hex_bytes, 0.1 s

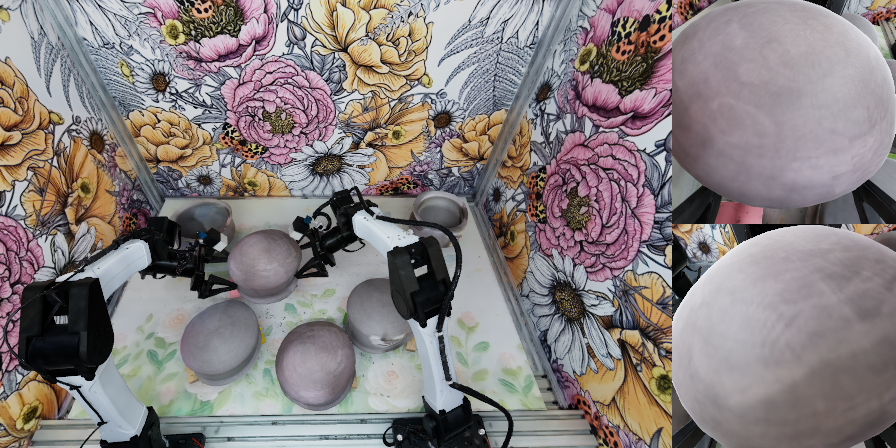R -95 718 504, -85 47 -25, -21 13 97, 93. L -261 714 468, 85 50 16, 25 -14 -96, 93. Camera 862, 0 75 66, 100 0 0

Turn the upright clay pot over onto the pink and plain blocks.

81688E8527F37B97B30007D07887EC8387AD830000
